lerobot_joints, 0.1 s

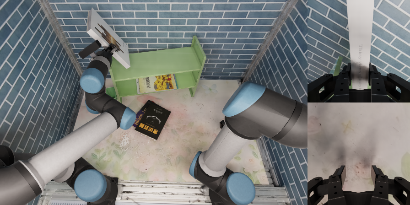R joints -214 -78 126 33 -266 -158, 305 -371 36, 9 -15 -99, -84 -54 1, 43. L joints -215 -106 128 -181 -56 -42, 544 261 460, 96 2 -29, 16 -86 49, 24. Camera -113 29 1000, 55 3 -83, 2 -100 -2
{"right_j1.pos": -214.2, "right_j2.pos": -78.3, "right_j3.pos": 126.0, "right_j4.pos": 33.2, "right_j5.pos": -265.9, "right_j6.pos": -157.5, "right_grip.pos": 50, "left_j1.pos": -214.6, "left_j2.pos": -106.2, "left_j3.pos": 127.5, "left_j4.pos": -181.5, "left_j5.pos": -56.2, "left_j6.pos": -42.2, "left_grip.pos": 28}

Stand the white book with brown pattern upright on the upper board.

{"right_j1.pos": -214.7, "right_j2.pos": -81.1, "right_j3.pos": 126.1, "right_j4.pos": 35.2, "right_j5.pos": -268.6, "right_j6.pos": -172.8, "right_grip.pos": 50, "left_j1.pos": -217.2, "left_j2.pos": -106.4, "left_j3.pos": 127.9, "left_j4.pos": -176.4, "left_j5.pos": -49.4, "left_j6.pos": -30.1, "left_grip.pos": 0}
